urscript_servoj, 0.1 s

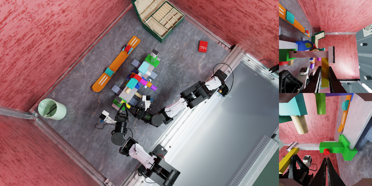R joints 73 135 74 62 59 90, 298 165 118, 97 24 1, 1 0 -100, 0. L joints 5 74 23 52 62 -91, 312 179 219, 54 -84 0, 0 0 100, 16. Camera 149 255 1323, 13 -16 -98, -77 -64 0
servoj([1.2745, 2.3523, 1.2858, 1.0786, 1.0306, 1.5731]) # right
rq_move(255) # right
servoj([0.0919, 1.2942, 0.4060, 0.9062, 1.0851, -1.5920]) # left
rq_move(211) # left

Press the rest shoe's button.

servoj([0.0919, 1.2952, 0.4043, 0.9110, 1.0851, -1.5920]) # left
rq_move(255) # left
